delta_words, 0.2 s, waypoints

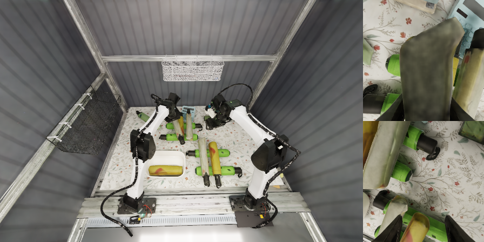R 186 619 456, -21 96 20, 90 11 42, 55. L -63 659 560, 10 92 38, 94 -21 27, 43. Camera 795, -1 77 63, 100 1 0

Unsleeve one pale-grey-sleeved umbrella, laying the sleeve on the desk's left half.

R left 23 up 18 near 24 tipaway 5 ccw 14 tipright 1 open 1 L right 14 up 22 near 4 tipaway 5 ccw 21 tipright 6 close 43
